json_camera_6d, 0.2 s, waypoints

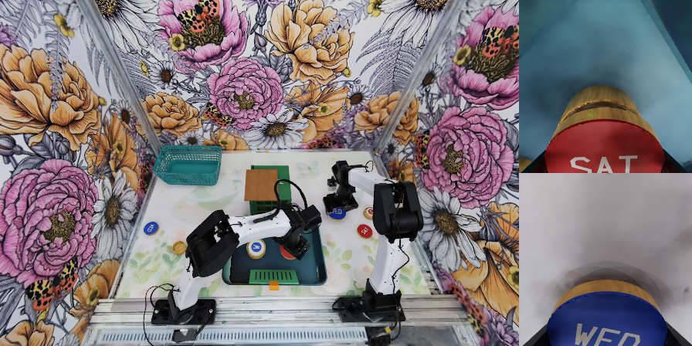R 328 161 975, 2 66 75, 99 -13 9, 79. L 114 277 851, 10 59 80, 76 47 -45, 79. Camera 886, -2 -64 -77
{"right": {"position": [0.328, 0.161, 0.975], "rotation": [-0.162, -0.738, 0.655, 0.987, -0.134, 0.092], "gripper": 0.079}, "left": {"position": [0.114, 0.277, 0.851], "rotation": [0.643, -0.652, 0.402, 0.759, 0.472, -0.448], "gripper": 0.079}}

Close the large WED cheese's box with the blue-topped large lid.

{"right": {"position": [0.327, 0.144, 0.961], "rotation": [-0.162, -0.748, 0.643, 0.987, -0.136, 0.091], "gripper": 0.071}, "left": {"position": [0.110, 0.279, 0.856], "rotation": [0.643, -0.646, 0.411, 0.760, 0.472, -0.447], "gripper": 0.069}}
